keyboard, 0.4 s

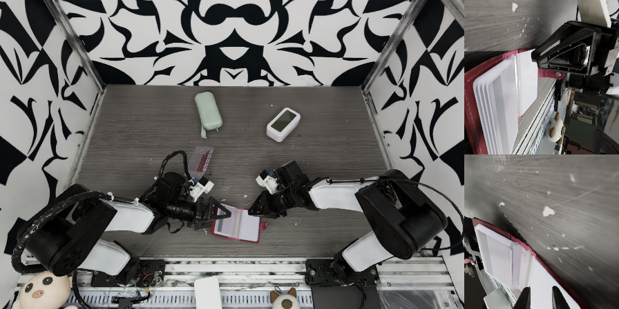R 76 816 271, -73 68 -9, 68 73 8, 18. L -27 777 239, 92 38 -9, 38 -92 -1, 87. Camera 839, 1 86 51, 100 -1 0

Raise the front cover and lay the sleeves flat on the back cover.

R> x1 L> d21 r21 w1 i1 j4
